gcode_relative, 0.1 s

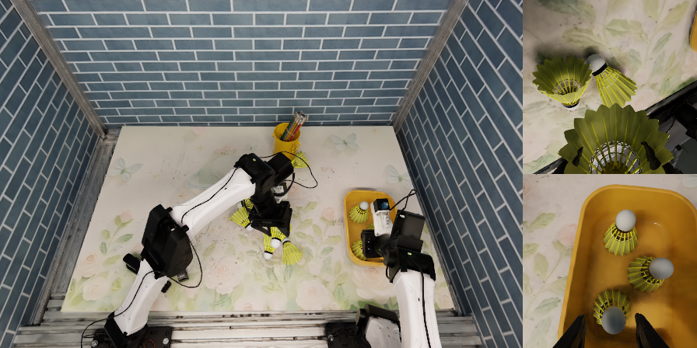R 238 -347 115, 61 1 -79, 4 -100 2, 42. L 250 -84 129, -30 -33 -90, -25 -88 41, 49. Camera -107 -22 926, 57 -2 -82, -2 -100 1

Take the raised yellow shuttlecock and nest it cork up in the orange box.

T1 G91 G1 X-1.7 Y7.8 Z5.4 A0.0 B-1.4 C2.0 S43.0
T2 G91 G1 X0.9 Y-2.8 Z0.1 A0.4 B1.5 C2.4 S42.5
